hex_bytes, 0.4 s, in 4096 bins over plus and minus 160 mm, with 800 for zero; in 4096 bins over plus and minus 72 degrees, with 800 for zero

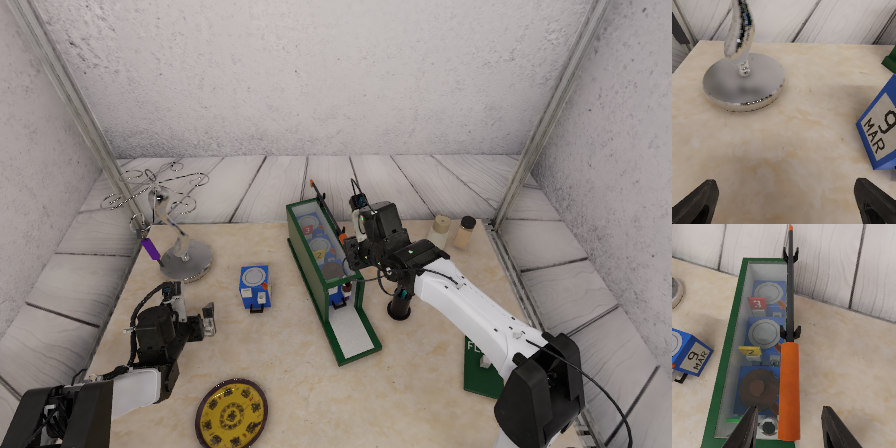R 58 616 533, -30 63 72, 92 1 38, 44. L -339 778 458, -6 44 90, 100 -2 8, 94. Camera 863, 1 72 69, 100 -2 0

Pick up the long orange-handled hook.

7B080099A7F980080586880080080080080080000E
